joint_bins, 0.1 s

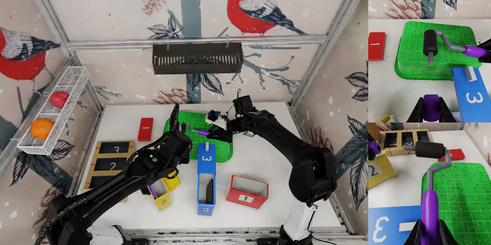R joints 19 107 91 -39 -46 -49, 396 -45 193, 14 80 -59, 99 -15 3, 21. L joints -45 78 65 -31 -24 -30, 318 81 216, 74 -17 -65, -13 -99 10, 17. Camera -109 48 894, 63 2 -78, 0 -100 -3

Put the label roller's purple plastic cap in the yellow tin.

128 128 129 127 128 128 0 128 128 128 128 128 128 0
